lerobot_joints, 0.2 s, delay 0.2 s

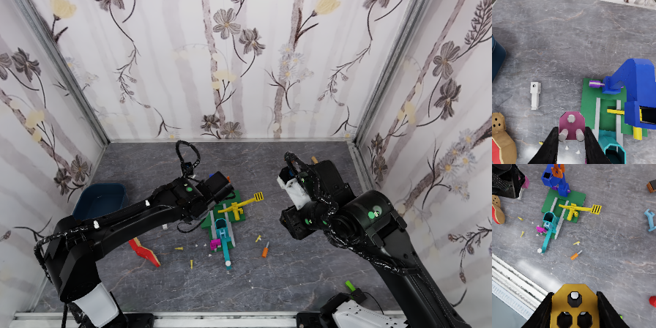R joints 32 62 86 -81 -4 2, 189 -173 317, 42 34 -84, 53 -85 -8, 39. L joints -48 98 82 -60 -38 -63, 323 105 182, 60 27 -75, 33 -94 -7, 23. Camera -128 -65 903, 64 0 -77, 0 -100 0
{"right_j1.pos": 32.4, "right_j2.pos": 61.8, "right_j3.pos": 86.1, "right_j4.pos": -80.5, "right_j5.pos": -3.6, "right_j6.pos": 2.5, "right_grip.pos": 43, "left_j1.pos": -48.3, "left_j2.pos": 98.5, "left_j3.pos": 82.0, "left_j4.pos": -59.5, "left_j5.pos": -37.8, "left_j6.pos": -62.6, "left_grip.pos": 25}

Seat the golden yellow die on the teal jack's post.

{"right_j1.pos": 20.2, "right_j2.pos": 63.2, "right_j3.pos": 81.2, "right_j4.pos": -73.1, "right_j5.pos": -8.8, "right_j6.pos": -18.5, "right_grip.pos": 0, "left_j1.pos": -57.8, "left_j2.pos": 99.8, "left_j3.pos": 81.9, "left_j4.pos": -57.9, "left_j5.pos": -42.0, "left_j6.pos": -68.5, "left_grip.pos": 0}
